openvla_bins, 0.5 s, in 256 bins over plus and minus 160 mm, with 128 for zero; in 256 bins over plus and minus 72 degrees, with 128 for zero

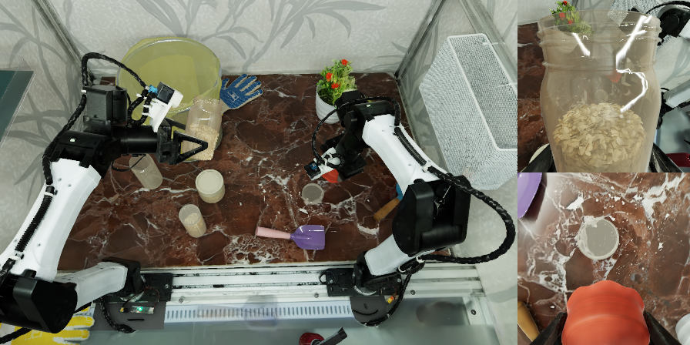R 207 -11 869, -12 44 89, -47 -82 34, 65. L -137 -72 694, 87 -5 49, 46 43 -78, 70. Camera 887, 1 -46 -89

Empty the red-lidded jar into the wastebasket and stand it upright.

157 124 159 128 138 138 66 115 89 122 112 131 120 81
